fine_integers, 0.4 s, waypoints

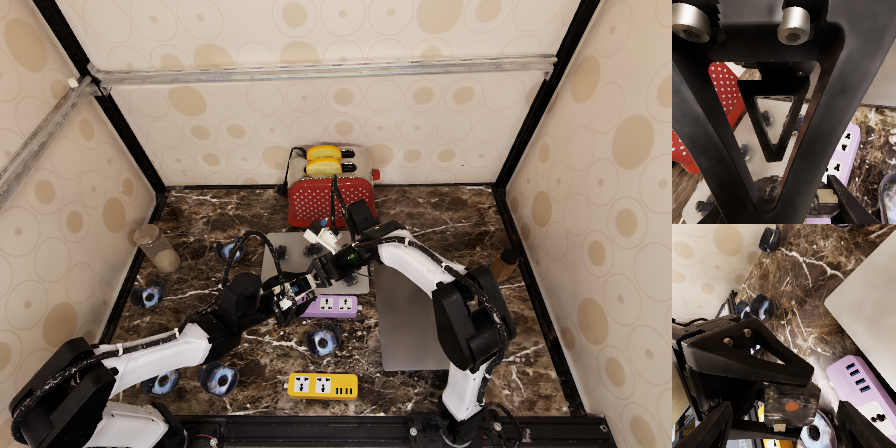R 301 -9 164, -12 83 -54, 59 -38 -71, 76. L 291 8 142, 56 -72 -41, -82 -40 -41, 57. Camera -110 -72 903, 61 0 -79, -4 -100 -3
30148,-852,16352,-20172,-7410,-2437,7556,29110,781,14207,18928,-15604,15553,5686

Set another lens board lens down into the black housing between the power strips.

29520,-275,15031,-20122,-7191,-2054,7486,29258,741,14491,18877,-15541,15732,4562
